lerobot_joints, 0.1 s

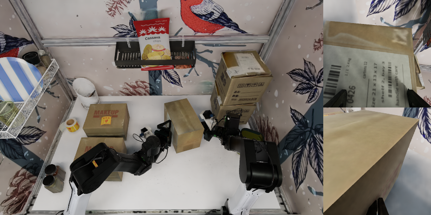R joints -9 100 46 20 -54 -30, 421 -237 131, 61 71 -33, 76 -65 1, 0. L joints -51 121 60 55 -21 -97, 397 -90 149, 86 -49 -10, 13 3 99, 76. Camera -116 -43 909, 65 -2 -76, -4 -100 -1
{"right_j1.pos": -9.0, "right_j2.pos": 99.8, "right_j3.pos": 46.2, "right_j4.pos": 19.6, "right_j5.pos": -53.6, "right_j6.pos": -30.2, "right_grip.pos": 0, "left_j1.pos": -51.2, "left_j2.pos": 120.8, "left_j3.pos": 59.9, "left_j4.pos": 55.2, "left_j5.pos": -21.1, "left_j6.pos": -97.4, "left_grip.pos": 85}

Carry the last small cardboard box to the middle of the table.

{"right_j1.pos": -7.4, "right_j2.pos": 95.2, "right_j3.pos": 47.6, "right_j4.pos": -3.7, "right_j5.pos": -66.9, "right_j6.pos": -46.5, "right_grip.pos": 0, "left_j1.pos": -59.0, "left_j2.pos": 115.3, "left_j3.pos": 51.8, "left_j4.pos": 60.5, "left_j5.pos": -27.8, "left_j6.pos": -98.7, "left_grip.pos": 85}
